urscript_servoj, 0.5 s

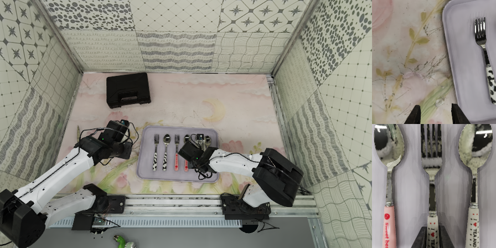R joints 56 85 38 -28 20 54, 196 -110 28, 40 1 -92, 0 -100 -1, 13. L joints -30 60 41 -47 -8 -15, 217 210 110, 40 -9 -91, -22 -98 0, 34. Camera -113 -36 929, 48 -2 -88, 0 -100 2
servoj([0.9780, 1.4877, 0.6691, -0.4934, 0.3416, 0.9400]) # right
rq_move(216) # right
servoj([-0.5160, 1.0406, 0.7076, -0.8252, -0.1478, -0.2606]) # left
rq_move(157) # left

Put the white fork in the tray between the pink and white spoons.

servoj([0.9867, 1.5219, 0.6752, -0.4826, 0.3727, 0.9551]) # right
rq_move(255) # right
